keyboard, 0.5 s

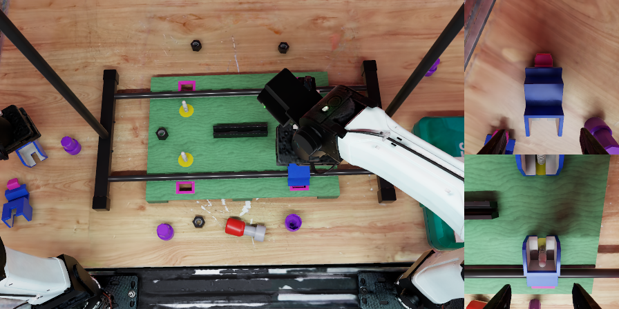R 105 743 254, -1 99 17, 100 1 0, 57. L -447 777 289, -9 99 13, 83 0 56, 64. Camera 846, -3 95 32, 100 3 0

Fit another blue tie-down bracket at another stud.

R> x1 L> a1 f1 w2
